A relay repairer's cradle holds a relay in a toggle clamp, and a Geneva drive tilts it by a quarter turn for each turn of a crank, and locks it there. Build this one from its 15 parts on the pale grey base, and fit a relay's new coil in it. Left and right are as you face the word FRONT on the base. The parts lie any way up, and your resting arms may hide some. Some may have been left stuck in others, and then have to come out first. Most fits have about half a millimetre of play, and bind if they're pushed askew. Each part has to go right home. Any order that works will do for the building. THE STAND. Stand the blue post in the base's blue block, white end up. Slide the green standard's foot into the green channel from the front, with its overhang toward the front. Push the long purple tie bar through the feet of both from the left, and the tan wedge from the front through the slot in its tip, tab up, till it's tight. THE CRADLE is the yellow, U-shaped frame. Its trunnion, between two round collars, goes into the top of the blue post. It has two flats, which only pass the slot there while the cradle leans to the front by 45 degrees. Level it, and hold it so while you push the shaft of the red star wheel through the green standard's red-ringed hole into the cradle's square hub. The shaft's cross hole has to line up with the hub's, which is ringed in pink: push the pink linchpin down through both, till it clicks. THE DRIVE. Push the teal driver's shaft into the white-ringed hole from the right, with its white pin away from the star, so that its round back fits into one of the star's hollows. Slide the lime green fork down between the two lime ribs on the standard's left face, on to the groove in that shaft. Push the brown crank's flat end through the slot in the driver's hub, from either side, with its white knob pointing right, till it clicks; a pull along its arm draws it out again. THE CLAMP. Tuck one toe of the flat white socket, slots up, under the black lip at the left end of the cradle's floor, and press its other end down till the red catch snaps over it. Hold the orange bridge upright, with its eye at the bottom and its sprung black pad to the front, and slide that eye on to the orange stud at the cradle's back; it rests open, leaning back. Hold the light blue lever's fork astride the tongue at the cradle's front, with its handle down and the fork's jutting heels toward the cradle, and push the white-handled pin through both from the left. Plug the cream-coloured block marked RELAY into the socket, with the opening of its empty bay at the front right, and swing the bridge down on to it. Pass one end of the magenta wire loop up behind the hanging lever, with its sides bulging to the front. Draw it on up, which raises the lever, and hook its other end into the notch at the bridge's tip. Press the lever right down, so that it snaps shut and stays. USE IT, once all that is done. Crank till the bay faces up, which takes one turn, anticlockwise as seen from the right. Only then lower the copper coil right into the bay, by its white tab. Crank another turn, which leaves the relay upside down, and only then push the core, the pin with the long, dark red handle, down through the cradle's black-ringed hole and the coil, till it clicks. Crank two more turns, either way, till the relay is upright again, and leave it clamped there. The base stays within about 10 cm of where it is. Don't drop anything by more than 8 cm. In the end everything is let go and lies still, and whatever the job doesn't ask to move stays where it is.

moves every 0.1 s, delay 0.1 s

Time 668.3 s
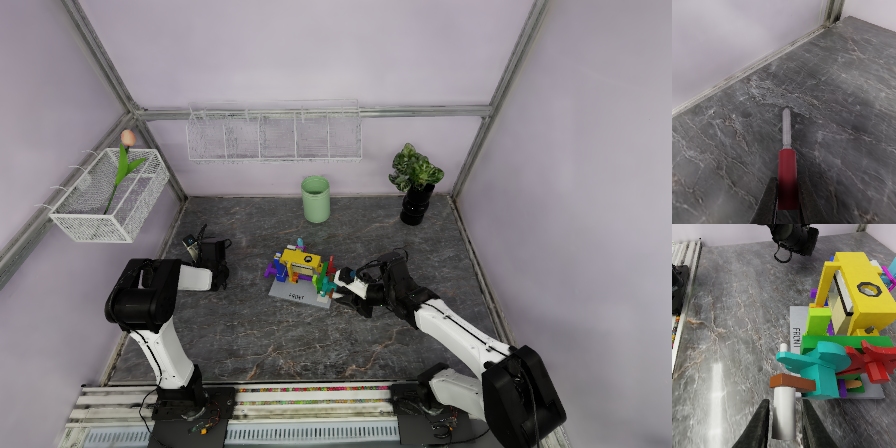C551 R501687337415550520523501597025 L380711385437552558568502573012

L499490502504500500490
L499494501
L500498501
hold
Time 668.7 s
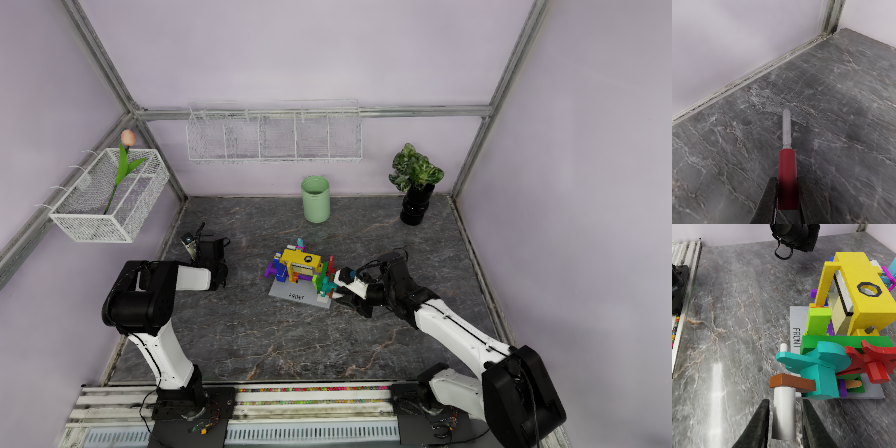C551 R501687337415550520523501597025 L379708386437550559568499573012

L500502499
L500502499
L500503498
L500503499
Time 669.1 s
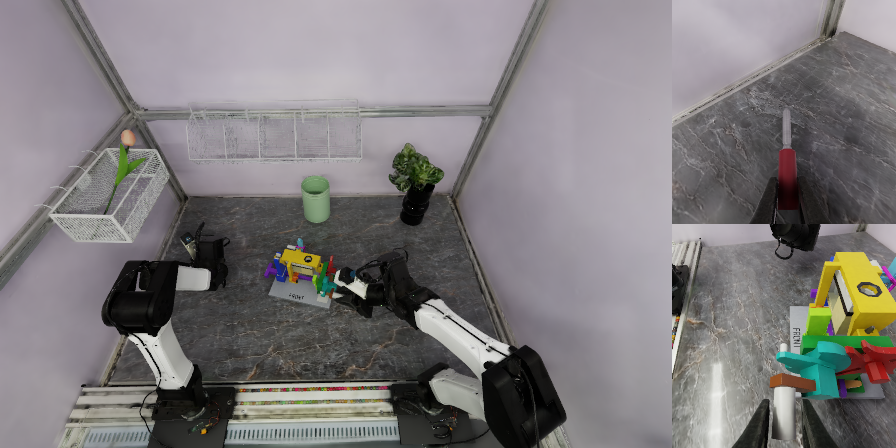C551 R501687337415550520523501597025 L379708386437549560568498573012

L500502499
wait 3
L511502489497500498490
L521502478494500495490
L521501477494500495490
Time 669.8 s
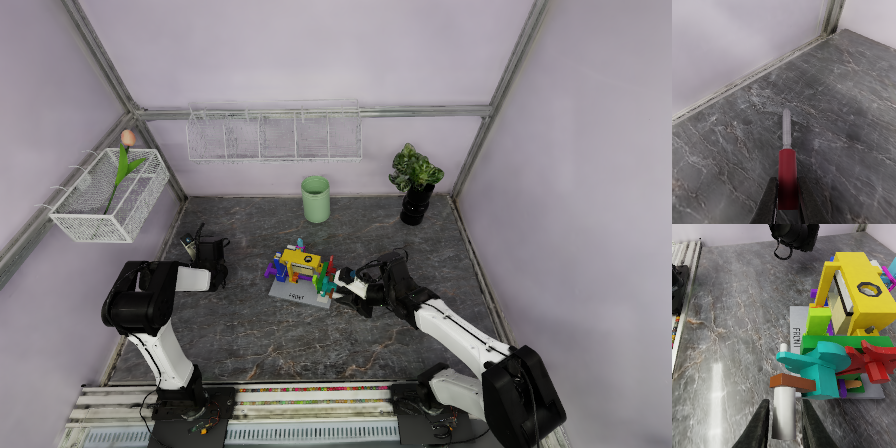C551 R501687337415550520523501597025 L380709384437551559568499573012

L534488476496501490490
L543480474496502485490
L553471471496503479490
L556465471496503476490
